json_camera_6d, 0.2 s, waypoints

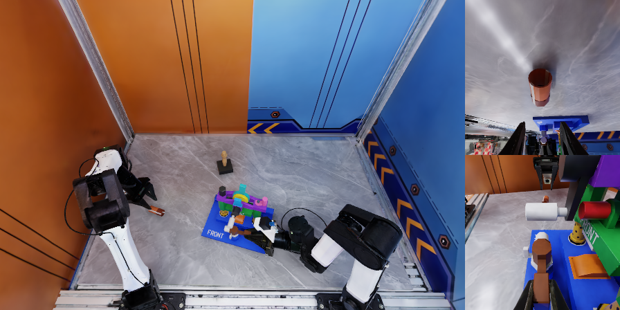R 57 274 830, -93 -4 38, 28 -73 62, 14. L -309 180 912, 46 69 55, 35 -72 60, 38. Camera 872, -1 -66 -75
{"right": {"position": [0.057, 0.274, 0.830], "rotation": [-0.252, -0.682, -0.687, 0.282, -0.731, 0.622], "gripper": 0.014}, "left": {"position": [-0.309, 0.180, 0.912], "rotation": [-0.814, 0.088, 0.574, 0.348, -0.717, 0.604], "gripper": 0.038}}

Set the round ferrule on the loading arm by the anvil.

{"right": {"position": [0.057, 0.274, 0.830], "rotation": [-0.251, -0.681, -0.688, 0.281, -0.731, 0.622], "gripper": 0.000}, "left": {"position": [-0.308, 0.182, 0.911], "rotation": [-0.812, 0.099, 0.576, 0.348, -0.709, 0.613], "gripper": 0.038}}
